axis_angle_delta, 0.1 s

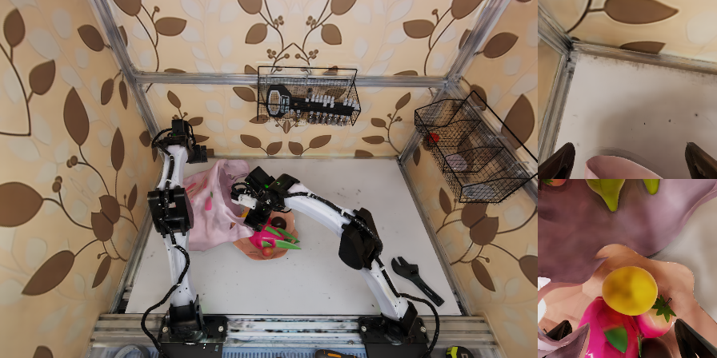R 338 129 117, 13 39 -91, 94 -34 -1, 92. L 598 395 145, 55 9 -83, 17 -99 0, 93. Camera -140 83 917, 63 -1 -77, 0 -100 1

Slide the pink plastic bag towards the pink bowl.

right position: 0.0 0.0 0.0; rotation: -0.69 0.68 -0.23 0.1; gripper: 9.3
left position: 0.3 0.1 -1.5; rotation: 0.02 0.88 -0.47 1.0; gripper: 8.6
